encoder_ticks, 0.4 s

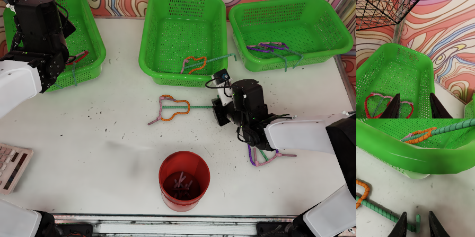R joints 26 100 37 23 4 -6, 383 -136 33, 73 27 -63, 44 -89 13, 29. L joints -8 94 65 9 -30 -32, 495 324 235, 87 40 -30, 49 -80 35, 38. Camera -16 15 690, 45 -3 -89, -1 -100 3
2342,3188,2472,2315,2093,1976,29,1957,3122,2789,2150,1704,1685,38

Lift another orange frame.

2342,3188,2472,2316,2093,1977,3,1957,3122,2789,2150,1704,1685,38
